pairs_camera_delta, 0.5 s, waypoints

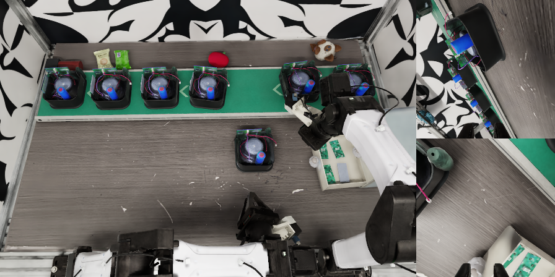R 274 -9 845, -7 19 98, 75 -64 17, 16. L 108 155 776, -7 -62 79, -37 75 55, 16. Camera 881, -2 -41 -91

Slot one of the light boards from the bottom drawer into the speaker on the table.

R: position x=+53 y=-3 z=+2 rotation rx=-8.2 ry=-9.7 rz=-31.9 grip=+1 | L: position x=+0 y=+0 z=+0 rotation rx=+0.0 ry=-0.1 rz=+0.1 grip=+1
